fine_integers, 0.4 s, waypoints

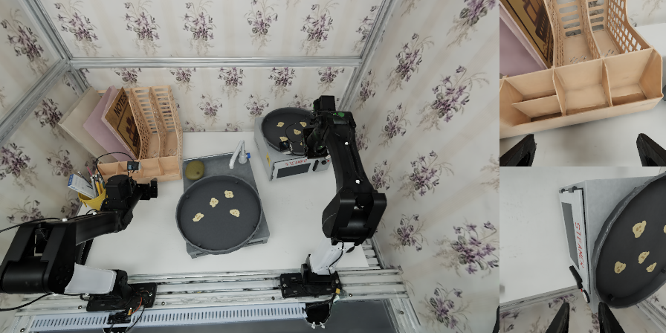R 385 -325 244, 42 2 -91, 91 8 42, 24. L 385 292 106, 89 1 -45, -4 -99 -10, 88. Camera -151 -71 844, 62 -6 -78, -7 -100 2
38457,-32458,24363,19017,20620,4331,2376,38512,29151,10647,-26156,1370,-16128,8760

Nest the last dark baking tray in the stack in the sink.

40486,-33512,23655,19284,20648,4270,2452,38519,29158,10668,-26150,1366,-16139,8760
